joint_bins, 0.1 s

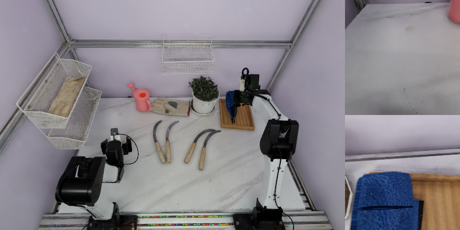R joints -2 128 114 -31 0 1, 606 -324 148, 69 -3 -72, -6 -100 -1, 9. L joints -1 91 17 52 -16 1, 369 337 77, 90 24 -37, 22 -97 -11, 93. Camera -127 64 887, 63 -1 -78, -1 -100 1

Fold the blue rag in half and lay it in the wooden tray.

131 129 125 131 131 130 0 128 128 128 128 128 128 255
